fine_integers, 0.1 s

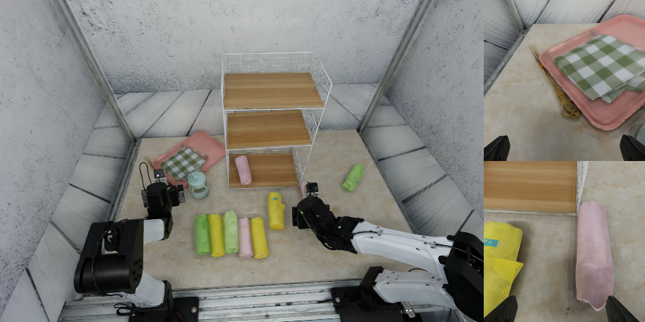R 274 -167 83, 75 0 -67, 1 -100 1, 76. L 393 348 85, 87 21 -44, 19 -98 -10, 93. Camera -117 77 830, 64 -3 -76, -6 -100 0
27436,-16742,8304,28631,241,12818,7625,39260,34777,8479,-25162,-1608,-15454,9256

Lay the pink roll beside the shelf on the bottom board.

27030,-18640,8743,28358,-136,13181,7576,39265,34778,8486,-25161,-1609,-15457,9255
